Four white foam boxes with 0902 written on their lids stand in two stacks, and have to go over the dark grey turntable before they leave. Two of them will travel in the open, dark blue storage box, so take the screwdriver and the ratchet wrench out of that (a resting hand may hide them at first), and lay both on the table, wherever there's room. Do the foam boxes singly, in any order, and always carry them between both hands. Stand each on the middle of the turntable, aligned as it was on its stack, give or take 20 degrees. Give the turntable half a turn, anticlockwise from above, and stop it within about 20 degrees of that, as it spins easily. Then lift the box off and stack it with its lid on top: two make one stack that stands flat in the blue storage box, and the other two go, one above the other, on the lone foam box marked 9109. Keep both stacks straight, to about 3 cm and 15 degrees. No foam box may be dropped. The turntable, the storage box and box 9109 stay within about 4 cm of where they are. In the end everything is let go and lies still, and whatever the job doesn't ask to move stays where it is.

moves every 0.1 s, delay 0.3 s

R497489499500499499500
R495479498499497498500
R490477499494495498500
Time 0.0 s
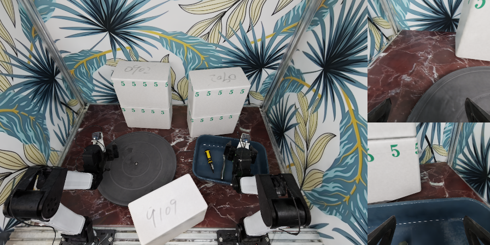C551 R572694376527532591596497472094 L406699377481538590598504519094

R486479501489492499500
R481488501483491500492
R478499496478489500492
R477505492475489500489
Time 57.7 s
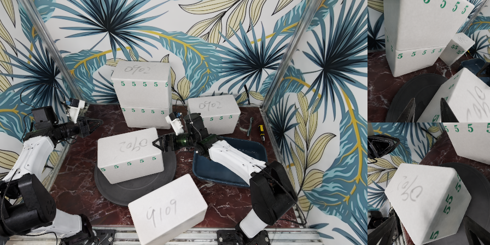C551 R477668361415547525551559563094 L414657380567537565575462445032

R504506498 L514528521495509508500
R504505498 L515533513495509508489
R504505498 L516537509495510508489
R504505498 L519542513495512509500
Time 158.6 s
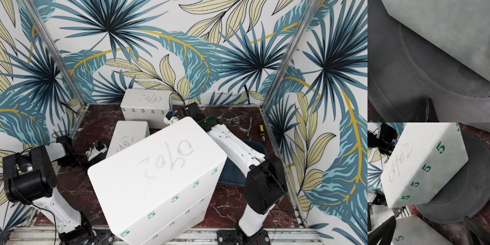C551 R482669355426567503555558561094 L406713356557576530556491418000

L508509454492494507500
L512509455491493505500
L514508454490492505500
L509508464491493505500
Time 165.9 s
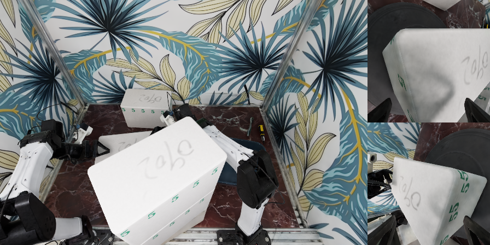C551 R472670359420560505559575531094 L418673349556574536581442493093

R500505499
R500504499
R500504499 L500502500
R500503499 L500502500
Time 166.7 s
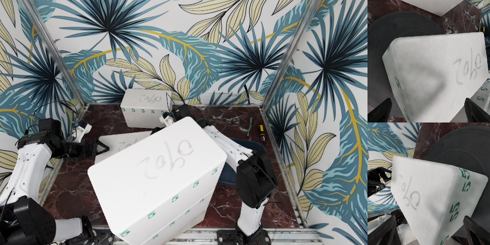C551 R471670359421561504559575531094 L418670349556573540581442491093

hold
hold
hold
hold
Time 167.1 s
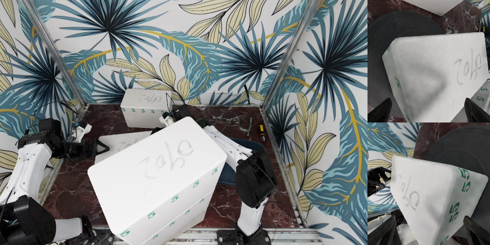C551 R471671359421561504559575531094 L418670350556573539581442491093

R495505494502499498500 L506506494497503501500
R489509489503497496500 L513512488493506501500
R489507489503497498500 L513510489494506500500
R492501496503498500500 L508507491495503498500
R494497499502498502500 L507503493497502496500
R492493497502497504500 L509501493497503495500
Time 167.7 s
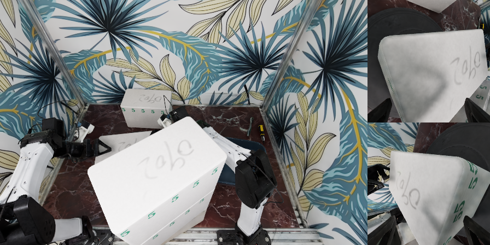C551 R469672356422562502559574532094 L421671349558573536581442489093

R487485494503495507500 L514496493498504492500
R482477491504492510500 L519491493499505489500
R479467490506491513500 L522486494501506487500
R476457488508490516500 L525481494502507486500
R476449489509490517500 L525476494503506486500
R476441489509491517500 L525470494503506485500
R477435489509491517500 L525464494502506486500
R478429490509492517500 L525460494502506486500
R477432490510492517500 L525465495503506486500
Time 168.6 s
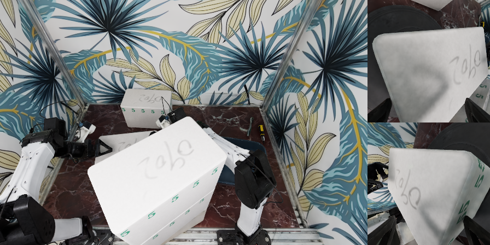C551 R469673355422563501560574532094 L421671349558573535580442489094

R481428492511493517500 L526464494502506487500
R484423493511494517500 L527461493501506487500
R483425493512494517500 L526463494501506487500
R481430493512493518500 L524471494502506487500
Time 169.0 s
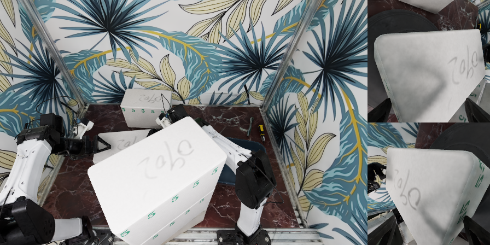C551 R469669355422563501560574530094 L422665349558573536580441490094

R487425493513494518500 L529468494501506487500
R487428493512494518500 L529471494501506487500
R485428494513494518500 L527472495502506488500
R482431492514493519500 L523478494502506488500
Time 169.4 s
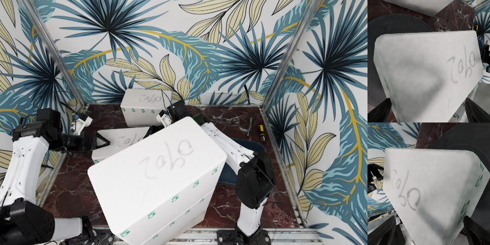C551 R469665355423564501562574528094 L422659349558573536580441490094

R487421492514494519500 L527469495502506488500
R487422492515494519500 L526469496502506488500
R486423492515493519500 L525471496503506489500
R484429491515492520500 L523479494503506489500
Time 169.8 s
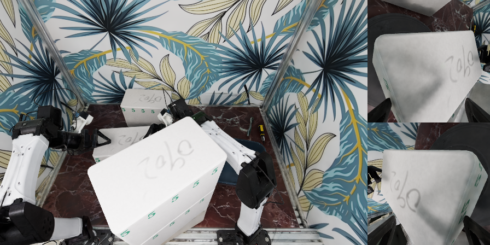C551 R471663356424565502563573526094 L424656349559573535580440491094

R491424491515493519500 L532471497503507488500
R491425492515493519500 L531471498503507488500
R489425491516493519500 L529473498504507489500
R484428489517491520500 L523479496503506489500
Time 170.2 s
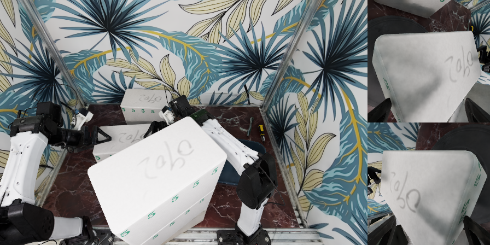C551 R472660356424565503564573525094 L425653350559572535579440490094

R491422490517492519500 L531470499503508488500
R490423490517492519500 L531471499504508489500
R488425491517492520500 L529472498504508489500
R483430489517490520500 L524479495504507489500
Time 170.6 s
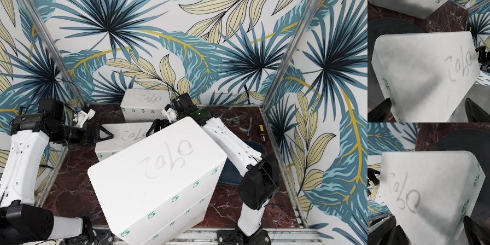C551 R474657357425566505565572524094 L428650351560572535579440489094

R489428489517491520500 L532473500506509488500
R489429490517491519500 L532473500506509488500
R487429490517491520500 L530473500506509489500
R482430489518490520500 L525477498506508489500
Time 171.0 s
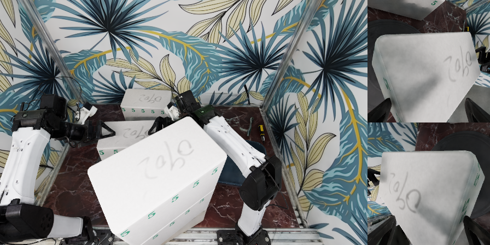C551 R477654357426566507566572523094 L430647352560572535579439488094

R489426490518491520500 L533470504508509488500
R489427490518491520500 L533471503508510488500
R487427490518491520500 L531472503508510488500
R482429488518490521500 L525475500507509488500
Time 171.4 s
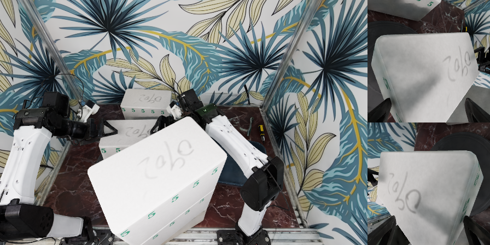C551 R479653357426567507567571522094 L433646353561571535578439487094

R484430488518490520500 L529473501508509488500
R483431489518490520500 L529473501508509488500
R494428490518492520500 L541467504509511488500
R492428490518491520500 L538469503508511488500
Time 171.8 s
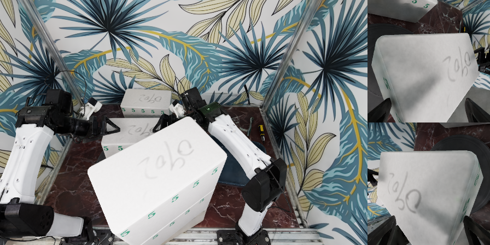C551 R481651358427567509568571521094 L435644354561571535578439486094

R488430489518490520500 L535471502508511488500
R492429489518491519500 L541469502508512487500
R492431489518491519500 L540469501507512487500
R503430491518493518500 L552465505508514486500
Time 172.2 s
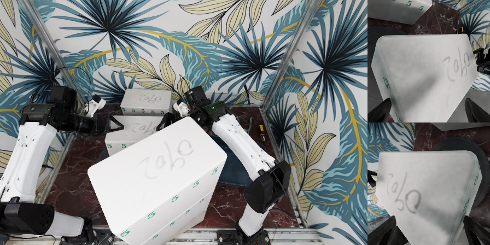C551 R485650358427568512569570519094 L439642356562570535578439483094

R509429491518494518500 L558463506508514485500
R503432491518493518500 L553466504508513486500
R505434491518493517500 L555467504508513486500
R507437491517493516500 L558466504508513486500
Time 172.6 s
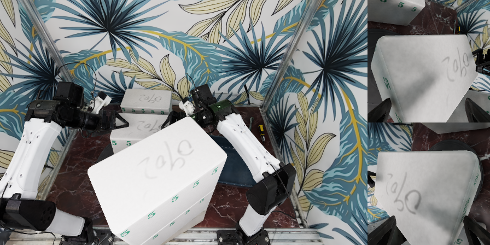C551 R491648359429569514570569516094 L445639358564570533577439481094

R501439491517492517500 L552468503508512486500
R505439491518493516500 L556467503508513485500
R507439491518493516500 L559466503508513485500
R501441490518492516500 L554466502508512486500
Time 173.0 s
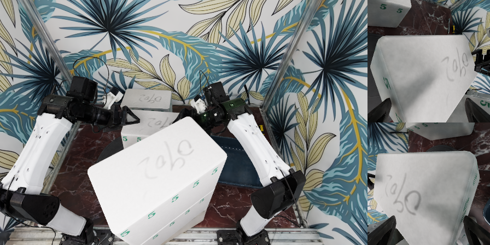C551 R502645360431570519573568511094 L455637361566568530575437477094

R505443490517493516500 L558466502509513485500
R506444490517493515500 L560466501509512485500
R500446490517492515500 L555466500509512485500
R503447489516492515500 L559465500509513484500
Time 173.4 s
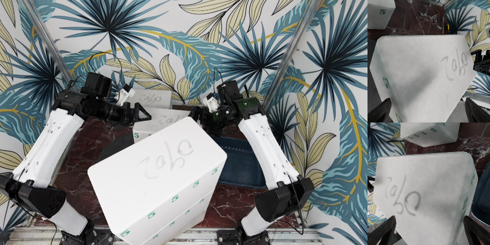C551 R511643361434571525574566507094 L465636363569567528572436475094

R504448488516492515500 L561464500509513483500
R499448488516492515500 L557464499510512484500
R502449487516492515500 L560464497510512483500
R503449485516492515500 L563463497510512483500
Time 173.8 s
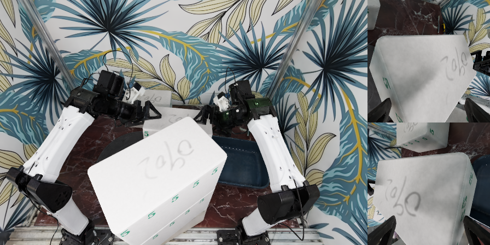C551 R521642362437572530576565503094 L474635365571566525570434474094

R497451486516491515500 L557463496511512483500
R500453486515492514500 L561463496511512483500
R500455485515492514500 L563463495510511482500
R495456485514491515500 L558462494511511482500
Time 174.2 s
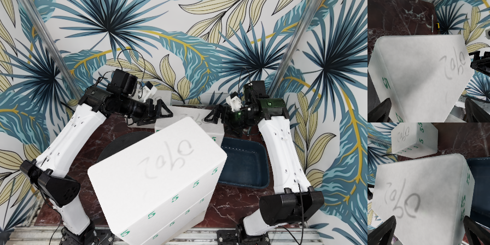C551 R532641362442573535578563498094 L485635366574564523568432472094

R498457485514492515500 L561463493511511481500
R499460484513492515500 L564462492511511481500
R493461485513491515500 L558461492511511481500
R496464485512492514500 L562461491511511481500
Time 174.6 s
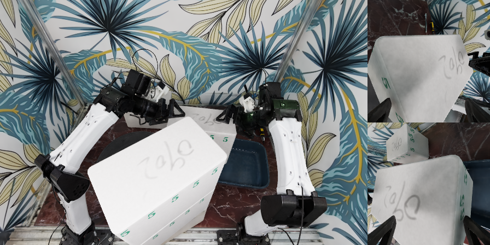C551 R542641362446574540579561493094 L495635366576562521565430471094

R497466484512492515500 L564461489511511480500
R491466484512491515500 L558459489512511480500
R494469485512492515500 L562461486512511480500
R495472485511493515500 L564462485512511479500
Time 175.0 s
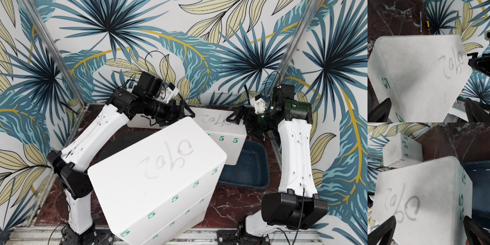C551 R553641362449575543579560489094 L505636366578560519563428471094

R489472486511492516500 L557459486512511479500
R492475489512492515500 L560463483512513479500
R494478492514492514500 L561464481512514479500
R489476493514492515500 L556459481513513479500
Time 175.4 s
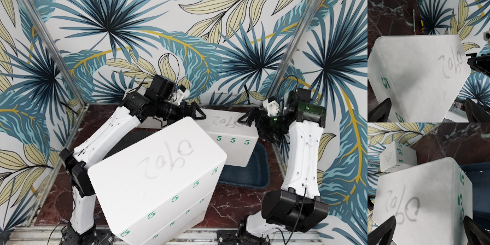C551 R564642361454575548579559485094 L516638365580558517560426470094

R488481493513492514500 L556468478513515480500
R485483493513491514500 L554474477513516481500
R483484491512491515500 L552475478513517481500
R482493491512491516500 L552485477514519482500
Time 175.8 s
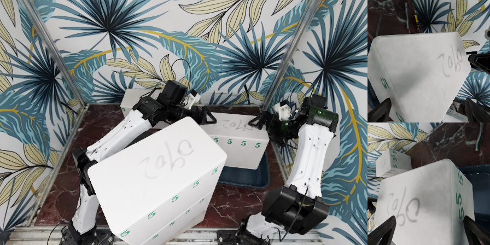C551 R573644360457574552580558483094 L525642364582556513557424469094

R480500493512491516500 L550492476514520483500
R474508494512491517500 L543497477515521483500
R470507496513490517500 L538498479515521483500
R466490498515490516500 L535485479514520482500
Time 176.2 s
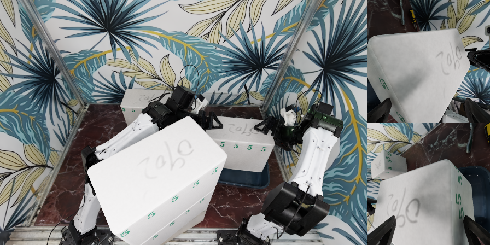C551 R580651358458574553580558482094 L532648363582556510556424466094

R465488500516490516500 L534483480514519482500
R465492501515491517500 L534485481514520481500
R464488500514491517500 L534481480513519481500
R464488500512492518500 L533481480512518481500
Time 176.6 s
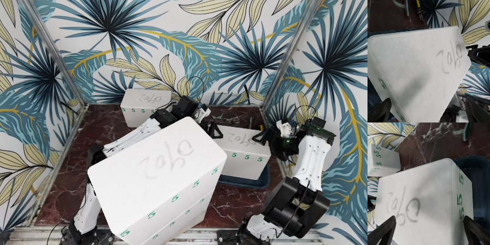C551 R581665357456574550578559482094 L534661362580560505557427462094

R464486501512492519500 L534479480512518480500
R464486500511492519500 L534478480512518480500
R464484499511492519500 L533476480511518480500
R465485498508493518500 L529485481508515485500
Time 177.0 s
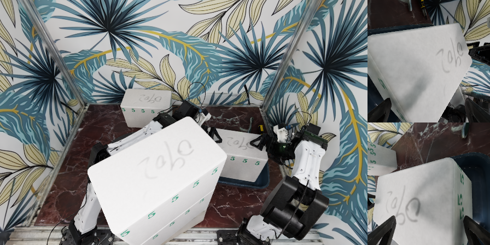C551 R581673356455574551579559483094 L534669362579562504558429459094

R468486496505494517500 L525495483504513489500
R476489495502496513500 L516502489502508494500
R483492494500498510500 L508508494500505498500
R487494494499499507500 L503513497499502501500
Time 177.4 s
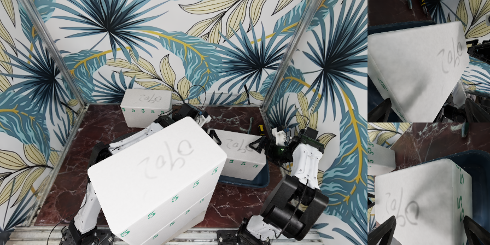C551 R581677356455573552579560485094 L534672362579561502556429457094

R492493494500500506500 L497511498499502502500
R495491493500500505500 L491509499498501503500
R498490493500501505500 L487508500498500503500
R500489493500501504500 L484507502498499504500
R501489494500501503500 L484504503499499504500
R503489496 L484497506501498503500
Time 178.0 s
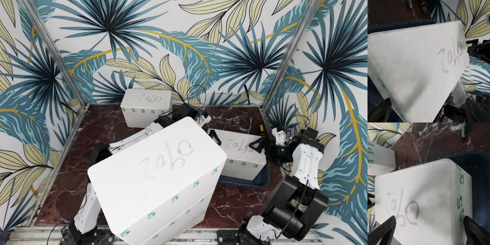C551 R581677356455572552579560485094 L533672361579562501556429457094

R506487497502501500500 L483491508502498501500
R509485497 L482487507503498501500
R507486497 L484486506503499500500
R504488498 L487486504504499500500
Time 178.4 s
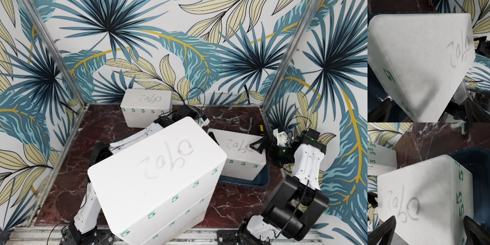C551 R582676355454572552577562483094 L531675360576565499559430460094

R501492498 L490485503504500499500
R500493498 L491486503504500499500
R501493498 L491486503504499499500
R501493499 L491486504504499499500
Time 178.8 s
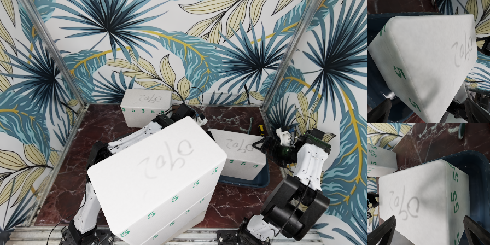C551 R584674355455572553577561483094 L529675361576565499560430461094

R500495499 L492487504504499499500
R499497500 L495491504503499499500
L498498503
L500504502
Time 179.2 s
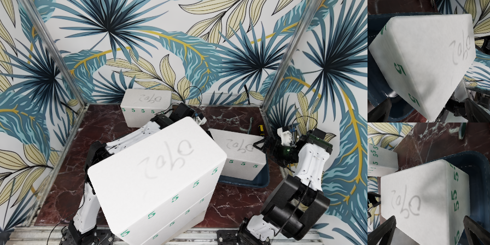C551 R584673354454571553577562484094 L528673361576565499559430460094

L501506502
L501506501
L501505501
L501504501
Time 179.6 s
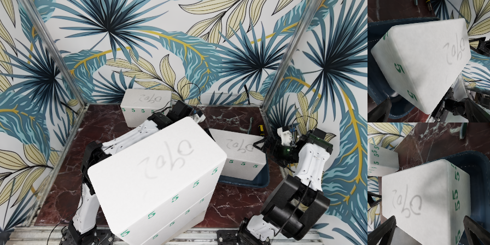C551 R584672354454571553577562484094 L527670362577564501558430459094

L501502501
L501502501
L502502501
L502502501
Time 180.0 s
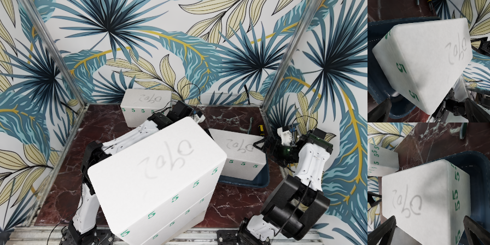C551 R584672354454571553577562484094 L527671362577564501559431459094

L501502501
L501502501
L501502501
L501502500
L501502500
L501502500
R504492498499503500500 L493490502501500499500
R507485496498504501500 L485478504502501497500
R507476502499503498500 L475474513505499496500
R504472507500502497500 L467471520507498494500
R501475510499501496500 L466468519508498493500
R495481518499499496500 L467466519510499492500
